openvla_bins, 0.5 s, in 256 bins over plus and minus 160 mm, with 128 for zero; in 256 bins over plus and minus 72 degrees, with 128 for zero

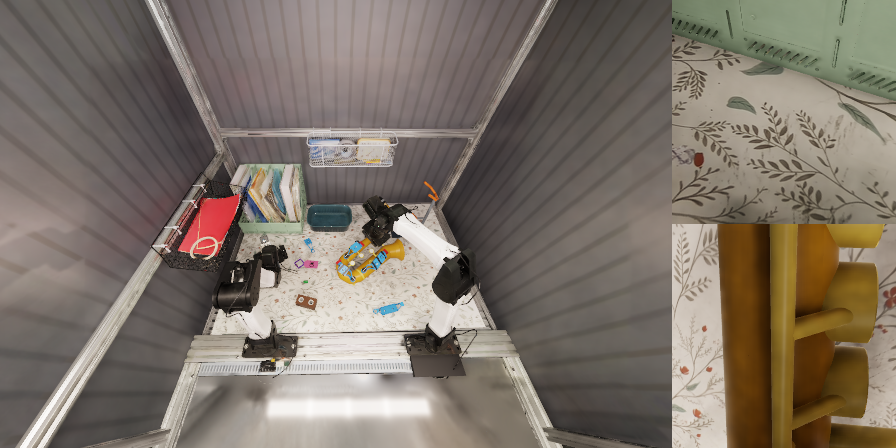R 148 64 866, -13 37 92, 64 74 -21, 31. L -320 128 975, -37 -34 87, 91 -31 26, 89. Camera 897, -1 -63 -77

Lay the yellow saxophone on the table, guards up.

118 125 141 127 131 134 0 128 128 128 128 128 128 255
